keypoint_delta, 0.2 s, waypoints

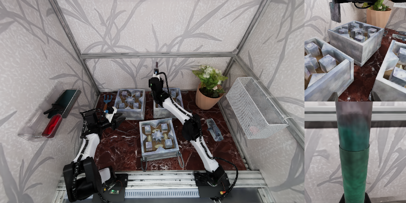R 24 600 726, 7 6 100, 100 1 -7, 15. L -204 684 434, 76 22 61, 63 -3 -78, 39. Camera 896, -1 78 63, 100 1 0

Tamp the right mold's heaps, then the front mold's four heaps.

R499503500524502498494502499 L499496499504499496499497503
